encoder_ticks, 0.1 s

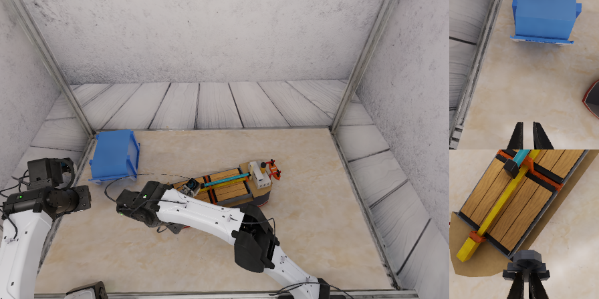R joints 69 133 131 -88 30 110, 242 84 141, 47 -18 -87, -62 -77 -17, 7. L joints 14 61 60 -56 0 1, 261 373 202, 53 14 -84, 23 -97 -2, 9. Camera -136 -49 865, 66 -1 -75, -2 -100 -1
2838,3567,3543,1047,2392,3299,7,2209,2742,2733,1409,2049,2063,9

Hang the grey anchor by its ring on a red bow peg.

2886,3643,3621,1043,2496,3255,0,2209,2742,2733,1409,2049,2063,9
